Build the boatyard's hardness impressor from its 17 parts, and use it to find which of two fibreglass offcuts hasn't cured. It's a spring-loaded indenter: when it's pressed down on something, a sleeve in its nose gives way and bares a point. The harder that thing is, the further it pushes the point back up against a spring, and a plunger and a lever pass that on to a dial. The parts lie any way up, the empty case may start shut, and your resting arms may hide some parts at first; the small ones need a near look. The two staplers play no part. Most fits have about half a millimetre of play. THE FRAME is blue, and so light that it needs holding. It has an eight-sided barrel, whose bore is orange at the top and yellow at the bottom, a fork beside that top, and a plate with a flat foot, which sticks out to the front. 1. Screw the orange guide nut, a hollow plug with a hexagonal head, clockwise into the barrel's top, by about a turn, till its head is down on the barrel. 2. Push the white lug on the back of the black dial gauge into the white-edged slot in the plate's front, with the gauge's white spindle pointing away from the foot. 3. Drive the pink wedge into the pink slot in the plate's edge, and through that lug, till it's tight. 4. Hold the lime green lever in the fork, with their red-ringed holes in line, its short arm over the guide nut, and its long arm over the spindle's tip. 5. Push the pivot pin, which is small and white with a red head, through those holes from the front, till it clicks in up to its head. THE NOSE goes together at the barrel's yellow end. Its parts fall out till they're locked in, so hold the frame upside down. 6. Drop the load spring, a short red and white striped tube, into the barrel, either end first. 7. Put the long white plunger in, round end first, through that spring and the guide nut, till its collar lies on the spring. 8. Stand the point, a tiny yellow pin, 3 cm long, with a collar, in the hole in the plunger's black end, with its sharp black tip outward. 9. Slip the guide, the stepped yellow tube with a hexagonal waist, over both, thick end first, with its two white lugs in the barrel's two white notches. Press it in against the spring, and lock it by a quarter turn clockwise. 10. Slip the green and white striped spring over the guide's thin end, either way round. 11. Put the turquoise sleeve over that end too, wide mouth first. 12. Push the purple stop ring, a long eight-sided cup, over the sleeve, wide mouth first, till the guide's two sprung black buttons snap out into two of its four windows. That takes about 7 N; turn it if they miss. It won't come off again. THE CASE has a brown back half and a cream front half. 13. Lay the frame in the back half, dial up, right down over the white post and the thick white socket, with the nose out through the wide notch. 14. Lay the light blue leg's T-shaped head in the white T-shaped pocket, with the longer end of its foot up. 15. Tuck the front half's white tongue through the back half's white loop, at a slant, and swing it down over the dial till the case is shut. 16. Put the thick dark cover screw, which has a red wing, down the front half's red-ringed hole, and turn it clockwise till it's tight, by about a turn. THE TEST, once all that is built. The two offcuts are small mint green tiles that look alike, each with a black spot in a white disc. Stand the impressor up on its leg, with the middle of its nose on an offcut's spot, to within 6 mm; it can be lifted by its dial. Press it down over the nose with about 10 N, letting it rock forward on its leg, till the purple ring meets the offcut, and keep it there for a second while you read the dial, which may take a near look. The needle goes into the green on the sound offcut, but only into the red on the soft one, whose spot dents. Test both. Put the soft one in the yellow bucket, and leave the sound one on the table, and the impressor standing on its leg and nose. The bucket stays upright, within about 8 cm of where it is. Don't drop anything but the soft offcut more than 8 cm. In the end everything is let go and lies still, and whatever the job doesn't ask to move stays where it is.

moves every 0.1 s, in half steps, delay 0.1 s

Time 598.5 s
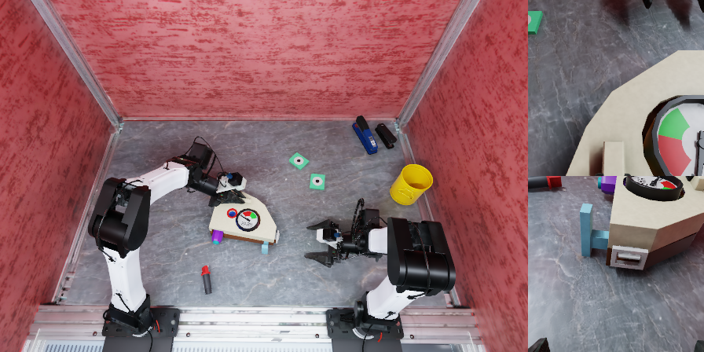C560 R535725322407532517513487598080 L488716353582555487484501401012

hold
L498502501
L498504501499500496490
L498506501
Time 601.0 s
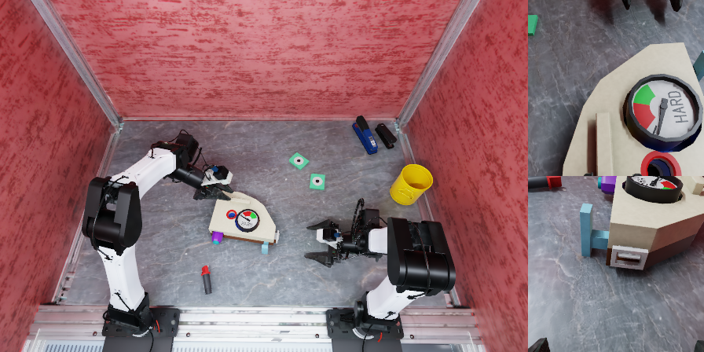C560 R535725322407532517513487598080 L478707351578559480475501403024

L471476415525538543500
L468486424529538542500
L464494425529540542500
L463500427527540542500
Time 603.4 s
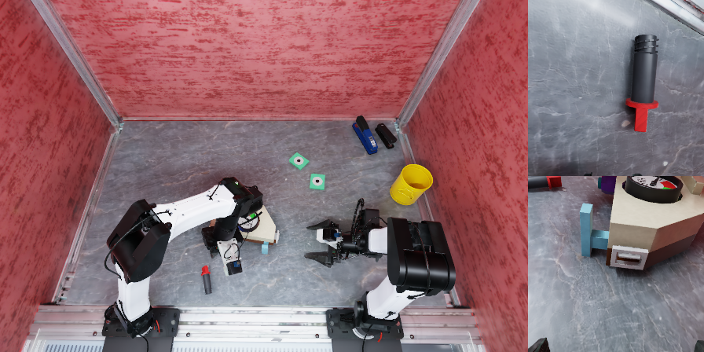C560 R535725322407532517513487598080 L469720309471590467414461468024

L466506489498512521500
L468504490500512521500
L471500494501512518500
L474496497501510516500
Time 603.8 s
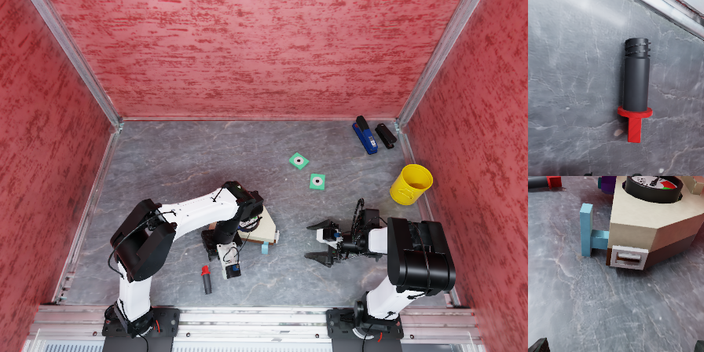C560 R535725322407532517513487598080 L467722308467588466415457471024

L477492498502508514500
L477490498502508514500
L477490498502508514500
L474490497502508514500
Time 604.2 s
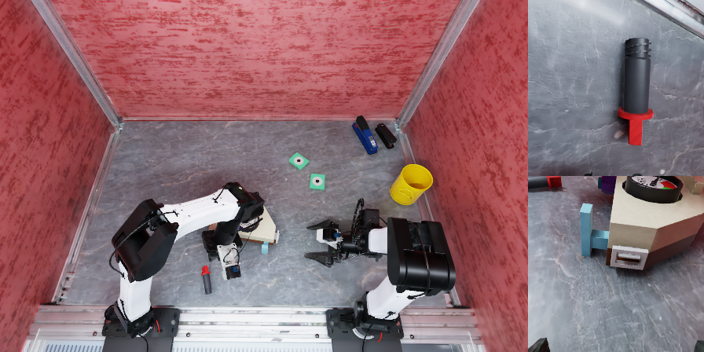C560 R535725322407532517513487598080 L467723308466588467415456471024

L476490496499506513500
L479490493499504511500
L486490494498502507500
L492492494
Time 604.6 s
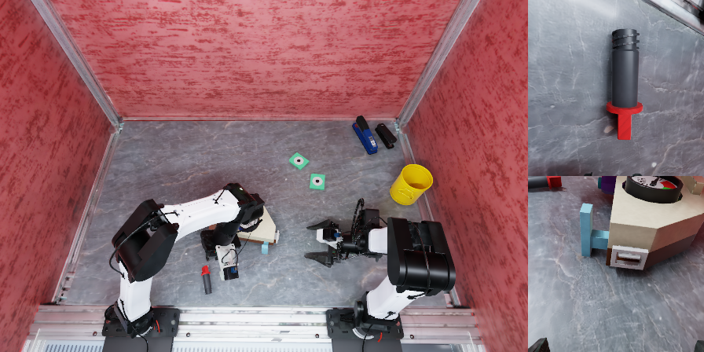C560 R535725322407532517513487598080 L465722308461587469416453473024

L497494497
hold
hold
hold
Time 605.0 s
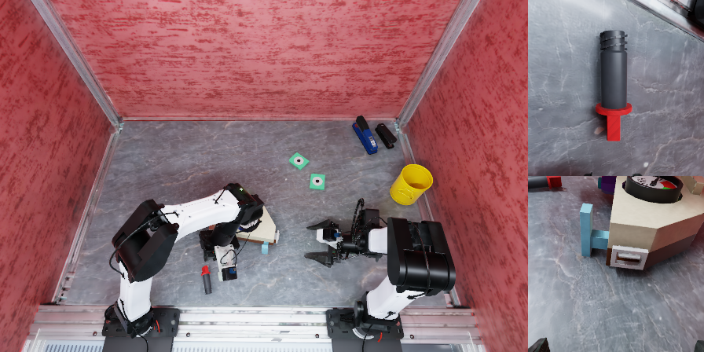C560 R535725322407532517513487598080 L464721307460586468417451474024

hold
L494516493500500500500
L488530489
L488536489
L497536497505500496500
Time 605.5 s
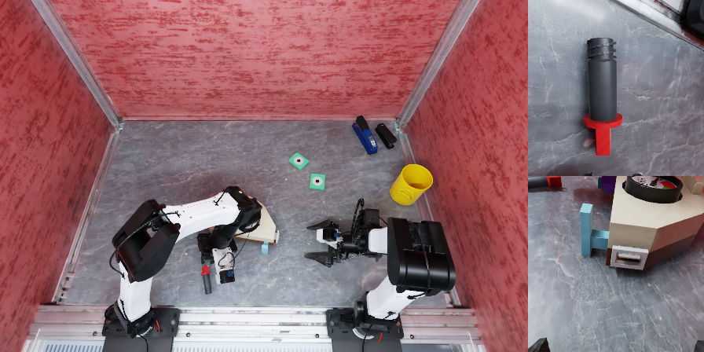C560 R535725322407532517513487598080 L461723305457583466418448475024

L503534503507500494500
L504532505507500494500
L504528505507500494500
L506524507507500494500
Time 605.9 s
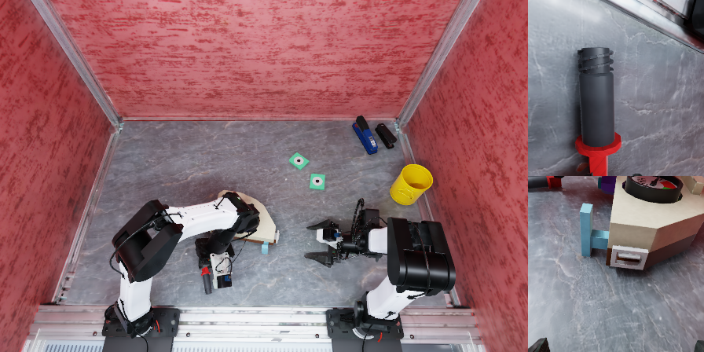C560 R535725322407532517513487598080 L459727303456583465419447476024

L504522507507500494500
L504522507507498494500
L502524506507498494500
L502520508507498494500
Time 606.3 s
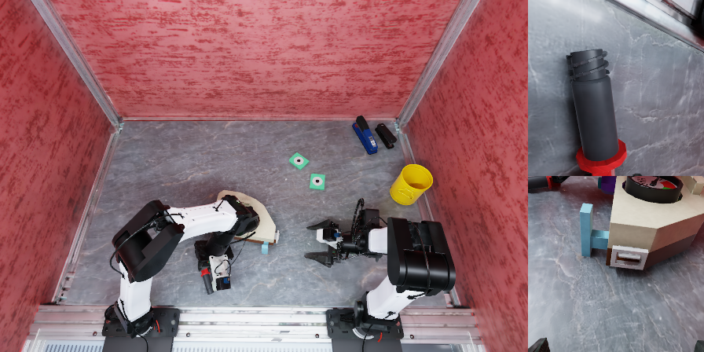C560 R535725322407532517513487598080 L458730302457583466419447476024

L505514511507498494500
L508508512507498494500
L510506512507500494500
L509506510505500495500
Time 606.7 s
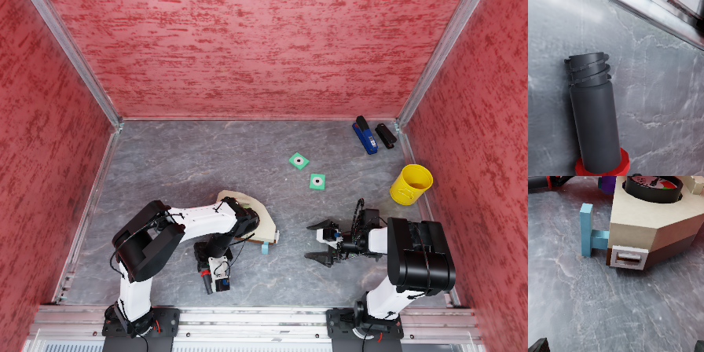C560 R535725322407532517513487598080 L458731302457583466418448475024

L507506510505500495500
L507504509505500495500
L504502507
L503500503
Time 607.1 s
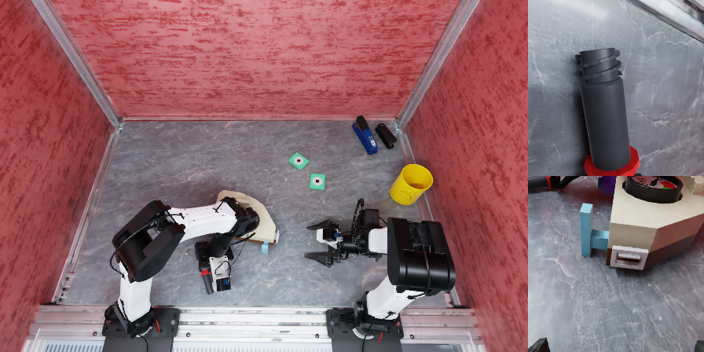C560 R535725322407532517513487598080 L459732303458585467418449475024

hold
hold
hold
hold
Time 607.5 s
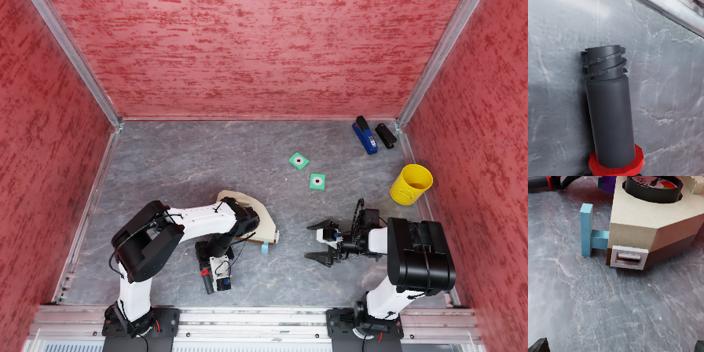C560 R535725322407532517513487598080 L459732303459585468417451474024

hold
L498500501501498502477
L498500501501498502477
L498500501500500500491
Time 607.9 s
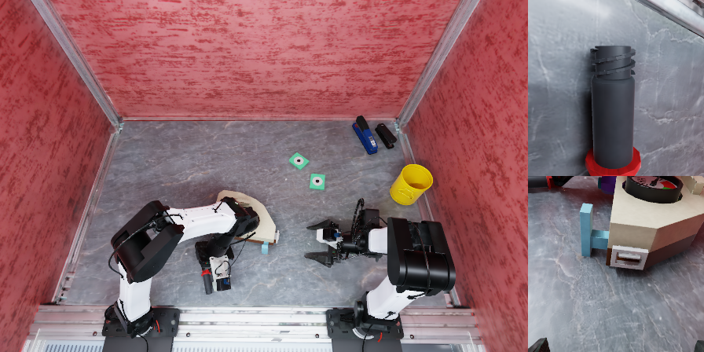C560 R535725322407532517513487598080 L459732303459586468417451475010

L498500501500498500492
L500500500500498500492
L500500500500498500492
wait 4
R495470495509496495500 L500486500
R488442493521494492500 L500472500
R487434491524494491500 L500468500
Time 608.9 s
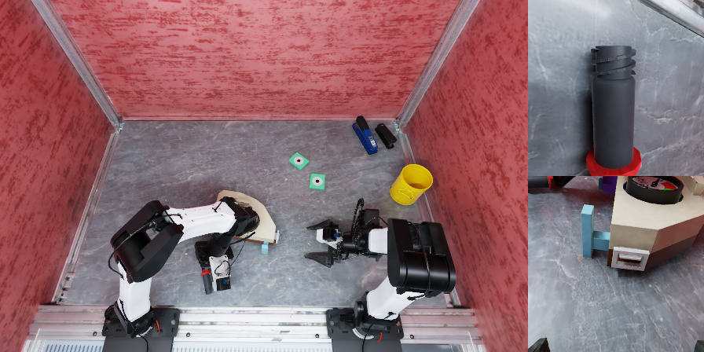C560 R535723322407533516512485598080 L459732303459586468417451474009

R485428492528494490500 L501460498498492501492
R486432487522494490500 L503458497499482502492
R488442487518496489500 L505462495499478502492
R488434489520496490500 L508472491499470502492
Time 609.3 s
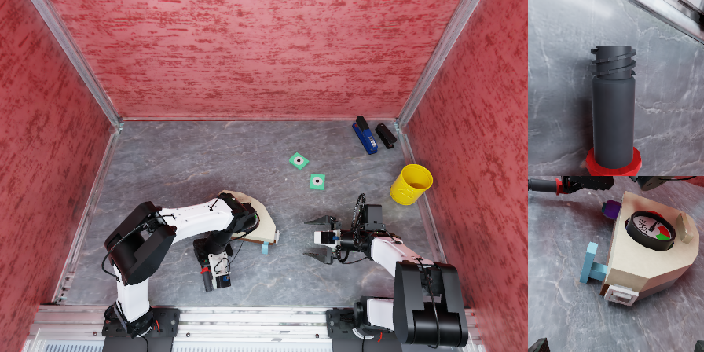C560 R532710321407533518506467594080 L459727304461586468418452470009

R488428487522498490500 L509482489497464505492
R488432487520498490500 L509486489497464505492
R488426487524498491500 L512488492499460504492
R488424487524498491500 L514490492497458503492
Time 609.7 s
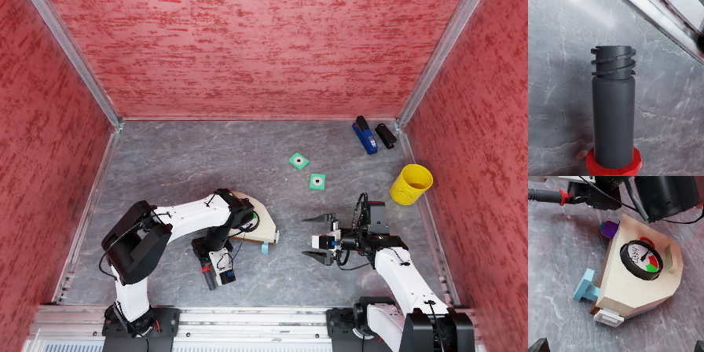C560 R530699318408534520502454589080 L460725304465586464424451457009

R488432489523500493500 L516492491497462503492
R495454495513502496500 L519490495497456503492
R501480502503504497500 L521488494497452503492
R502494506 L524484497497446503492
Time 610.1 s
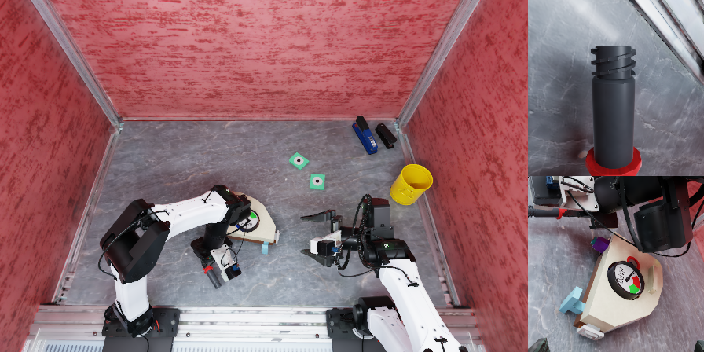C560 R528690315408534521499444583080 L461725304472586458434451443009

R502492508 L525478499496442501492
R501490510 L528470504496442499492
R501488510 L529462506497440497492
R500490508 L530454510496442493492
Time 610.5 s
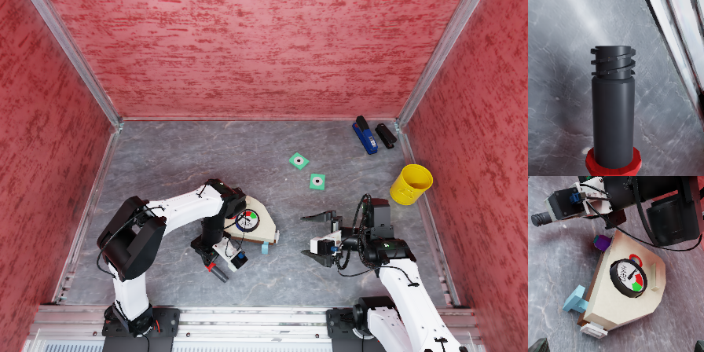C560 R528690315409535522499445584080 L463723305483586452452450428009

R501494504 L530448512495442491492
L531446514495442491492
L531444514495442489492
L529442515493442490492
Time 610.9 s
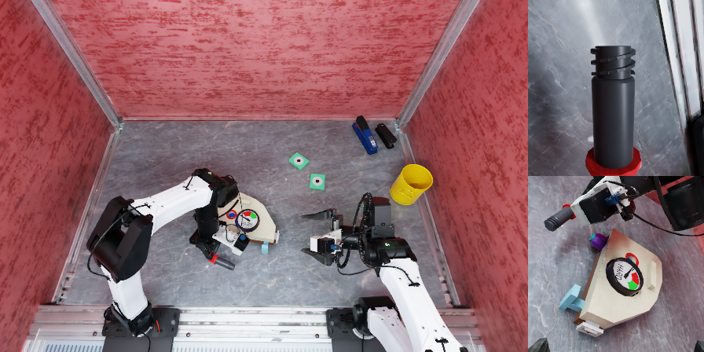C560 R528689316409535523499445583080 L466717308500587450473452417009

L530440516492442488492
L530438518490444488492
L528436519490444486492
L526434520488444487492
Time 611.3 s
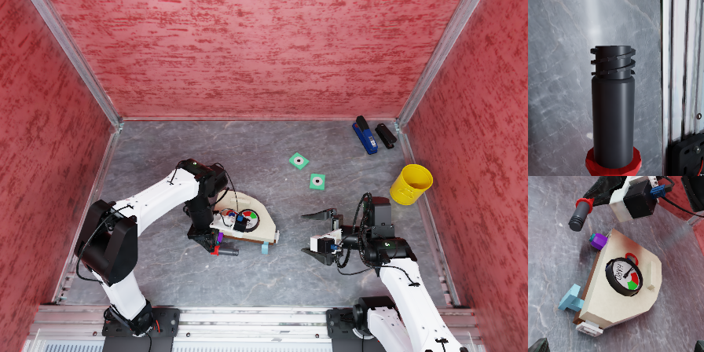C560 R528689316409535523499445583080 L468709311517586451495452413010

L525432522487444485492
L525428522487444483492
L525426522487446483492
L523444514490460486492
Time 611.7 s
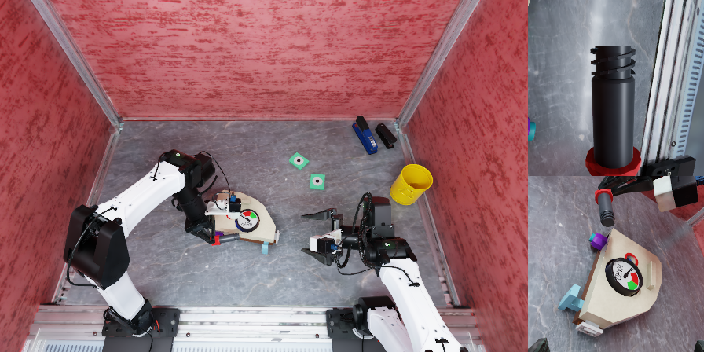C560 R528689316409535523499444583080 L469701315534583455516448416010

L521448515490464486492
L520452513489466484492
L518450518489466484492
L517458516494476487492
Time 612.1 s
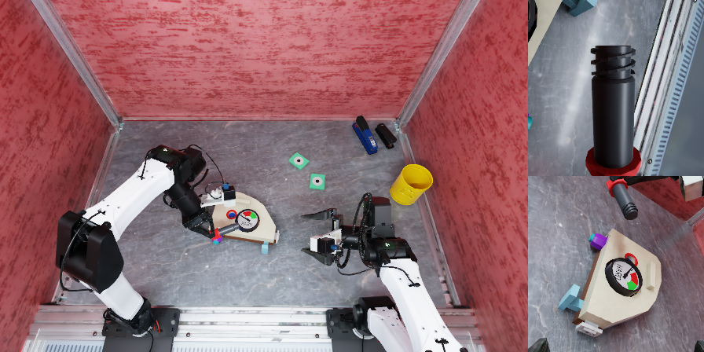C560 R528689316409535523499444583080 L469695317545579458530443423010

L521460515492478488492
L520466513490478488492
L519466515490476486492
L517466516490474486492
